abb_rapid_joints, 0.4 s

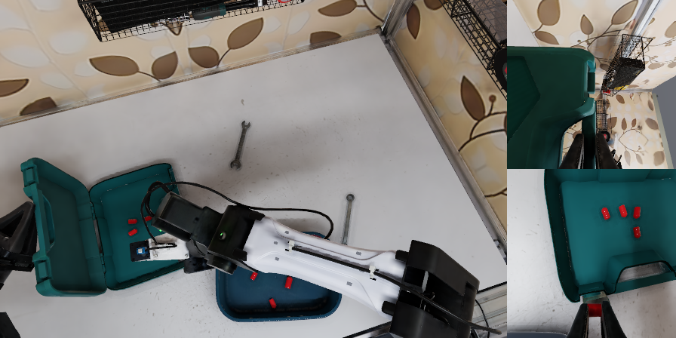R joints 51 119 91 -36 -6 -33, 305 94 87, 21 42 -88, 98 -12 17, 12. L joints 22 102 38 68 65 -97, 406 310 214, 73 -68 5, 0 7 100, 14. Camera 159 -4 768, 35 -10 -93, -29 -96 0
T_ROB_R: MoveAbsJ [50.6,118.9,91.3,-35.7,-5.9,-33.5], vmax, fine, tool0;
T_ROB_R: g_MoveTo 12.2;
T_ROB_L: MoveAbsJ [22.4,102.3,38.1,68.1,64.5,-97.3], vmax, fine, tool0;
T_ROB_L: g_MoveTo 14.0;

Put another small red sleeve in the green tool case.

T_ROB_R: MoveAbsJ [52.7,138.6,114.8,-27.2,0.6,-22.0], vmax, fine, tool0;
T_ROB_R: g_MoveTo 0.0;
T_ROB_L: g_MoveTo 0.0;
